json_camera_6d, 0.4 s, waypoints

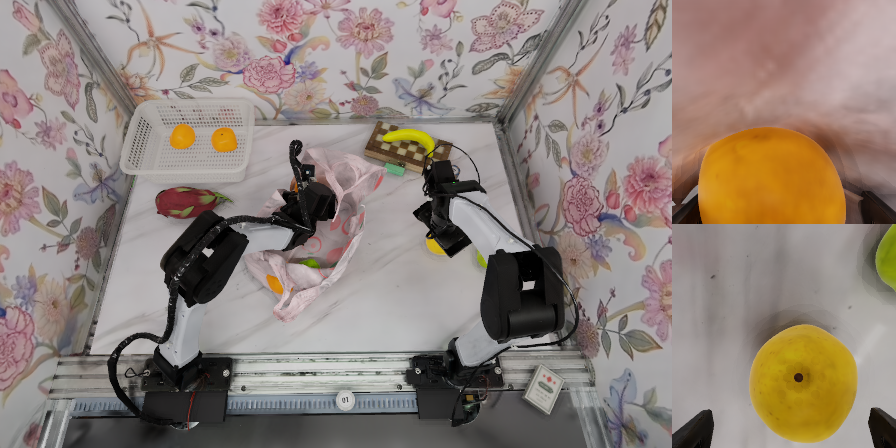R 259 25 941, 18 31 93, 55 75 -35, 93. L -69 -78 1042, 2 -46 89, 100 4 -1, 91. Camera 931, -1 -46 -89
{"right": {"position": [0.259, 0.025, 0.941], "rotation": [0.814, -0.579, 0.039, 0.553, 0.754, -0.353], "gripper": 0.093}, "left": {"position": [-0.069, -0.078, 1.042], "rotation": [0.033, -0.885, -0.464, 0.999, 0.040, -0.006], "gripper": 0.091}}

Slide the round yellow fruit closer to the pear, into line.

{"right": {"position": [0.270, 0.036, 0.964], "rotation": [0.783, -0.621, 0.035, 0.583, 0.712, -0.391], "gripper": 0.094}, "left": {"position": [-0.069, -0.083, 1.050], "rotation": [0.024, -0.885, -0.466, 0.999, 0.033, -0.011], "gripper": 0.092}}
